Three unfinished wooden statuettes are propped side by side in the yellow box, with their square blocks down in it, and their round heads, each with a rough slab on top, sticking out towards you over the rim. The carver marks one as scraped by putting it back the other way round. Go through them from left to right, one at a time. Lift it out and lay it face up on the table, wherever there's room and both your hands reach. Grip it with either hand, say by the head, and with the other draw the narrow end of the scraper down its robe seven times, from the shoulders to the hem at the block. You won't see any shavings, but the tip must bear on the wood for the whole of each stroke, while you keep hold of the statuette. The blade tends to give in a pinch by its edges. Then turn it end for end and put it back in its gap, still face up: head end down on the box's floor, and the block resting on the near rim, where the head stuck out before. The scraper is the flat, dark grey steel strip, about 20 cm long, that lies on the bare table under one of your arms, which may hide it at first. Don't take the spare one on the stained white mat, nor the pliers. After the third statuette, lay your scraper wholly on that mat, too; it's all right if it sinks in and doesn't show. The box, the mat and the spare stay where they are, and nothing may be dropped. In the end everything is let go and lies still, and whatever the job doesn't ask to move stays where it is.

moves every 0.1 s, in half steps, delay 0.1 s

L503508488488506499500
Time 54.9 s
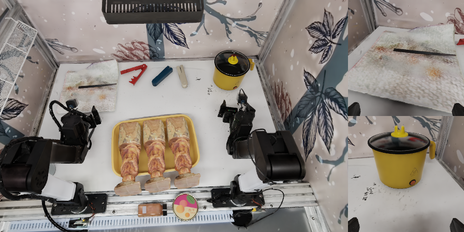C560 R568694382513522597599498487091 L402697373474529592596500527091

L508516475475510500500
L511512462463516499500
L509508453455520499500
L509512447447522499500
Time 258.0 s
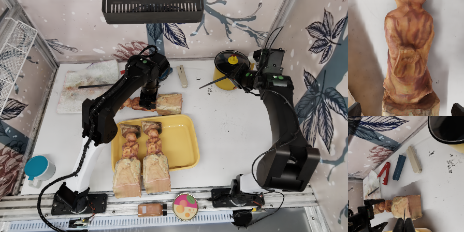C560 R552657388453558567568572486001 L473701387491598515508485599090

L488552532502500499500
L491554531
L493546527
L496546516498502500500
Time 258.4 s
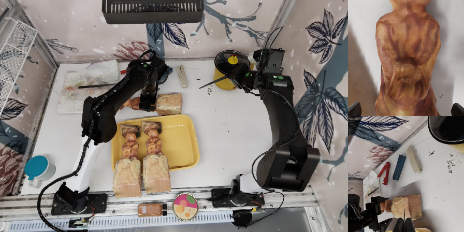C560 R552657388453558567568572486001 L472707390491598516507484598090

L497542512
L496538507496502501500
L497534503
L495532503
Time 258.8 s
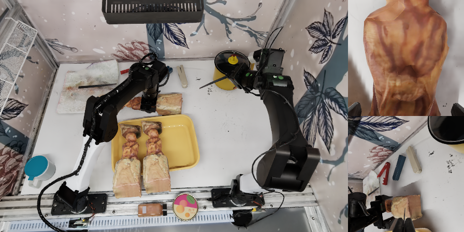C560 R552657388453558567568572486001 L473712391491598516507484599090

L496530501495502503500
L498530500495502503500
L498530500495502503500
L500522502
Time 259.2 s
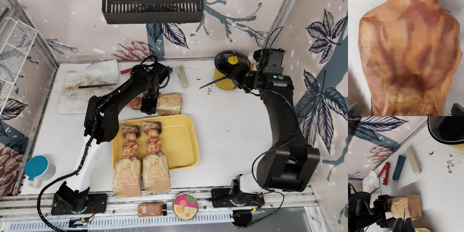C560 R552657388453558567568572485001 L473715391490598515508486599090

L500514502
L498510501
L498508501
L498508501
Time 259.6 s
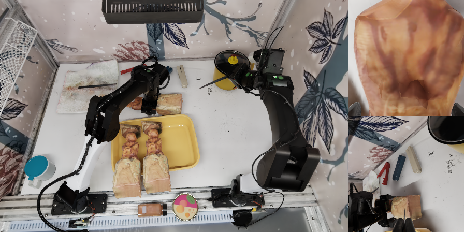C560 R552657388453558567568572485001 L473717391490598514508487599090

L498508501
L498508501
L500506502
hold
L500496502
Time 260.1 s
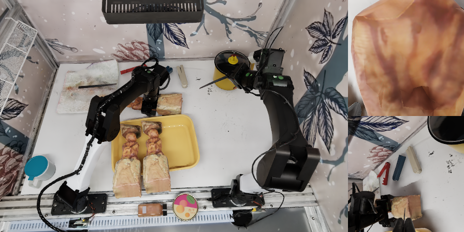C560 R552657388453558567568572485001 L473718391489599513508488599090

L501494502
L501494504
L501494502
L500496502
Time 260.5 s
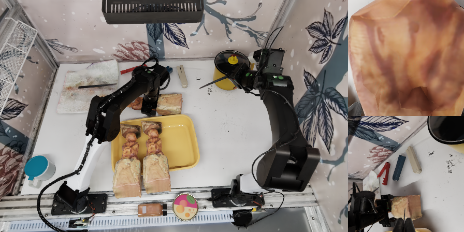C560 R552657388453558567568572485001 L473718391489598514509487599090

hold
hold
L498498500498500500460
L498498500498500500460
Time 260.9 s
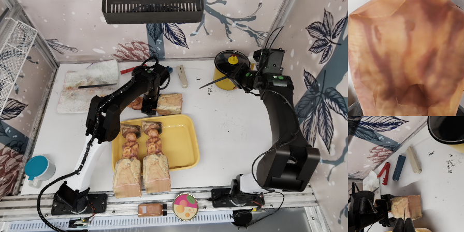C560 R552657388453558567568572485001 L473718392489598514509487599084

L497500495498500500460
L497500495498500500460
L499500496498500500460
L498480493
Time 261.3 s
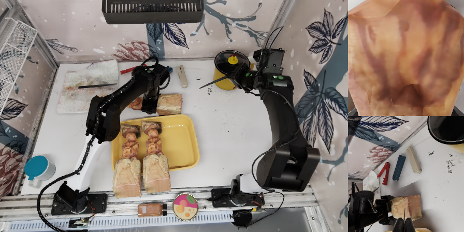C560 R552657388453558567568572485001 L473718392489598514509487599078

L496460491496500499490
L496426485495500495490
L494392482494502490490
L500368498506502485490
L510350519518500478490
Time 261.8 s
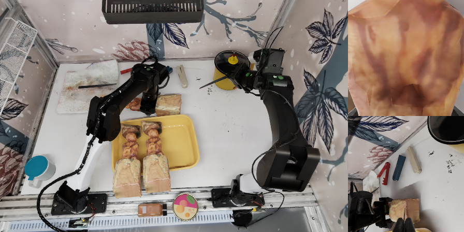C560 R552657388453558567568572485001 L471713388489599507509494599078

L513380524519500480490
L510410517516500483490
L508442508511500488490
L507458504508500492490
